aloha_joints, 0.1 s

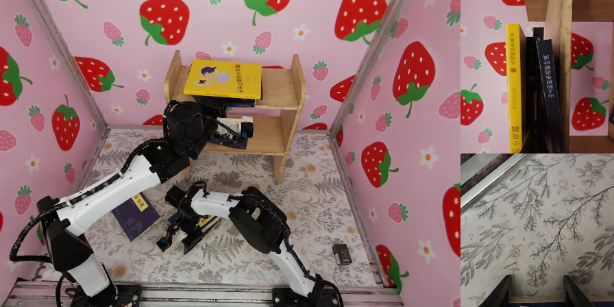R joints 58 128 91 -48 -29 -80, 162 104 14, -37 33 -87, 66 75 0, 57. L joints -48 100 101 -2 -24 90, 407 -44 454, 91 -41 -1, -1 1 -100, 0. Camera -120 -62 872, 64 0 -77, 1 -100 1
[-0.839, 1.738, 1.764, -0.037, -0.426, 1.579, 0.00, 1.013, 2.232, 1.585, -0.836, -0.512, -1.391, 0.60]

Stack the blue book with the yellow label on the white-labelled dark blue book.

[-0.839, 1.738, 1.763, -0.037, -0.426, 1.579, 0.00, 0.912, 2.183, 1.538, -1.005, -0.432, -1.734, 0.60]
